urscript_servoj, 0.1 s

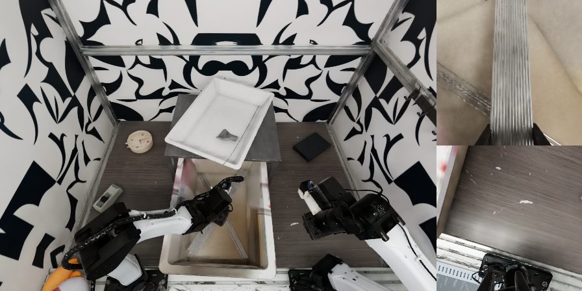R joints 32 51 65 -89 3 13, 125 -238 219, 25 8 -96, 31 -95 0, 20. L joints -55 90 43 -7 -13 -19, 242 25 61, 50 -33 -80, -52 -85 3, 35. Camera -106 48 903, 61 -1 -79, 0 -100 1
servoj([0.5648, 0.8909, 1.1397, -1.5611, 0.0590, 0.2307]) # right
rq_move(198) # right
servoj([-0.9613, 1.5712, 0.7578, -0.1190, -0.2187, -0.3398]) # left
rq_move(157) # left

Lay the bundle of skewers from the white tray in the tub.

rq_move(196) # right
servoj([-0.9654, 1.5828, 0.7447, -0.1188, -0.2354, -0.3320]) # left
rq_move(175) # left
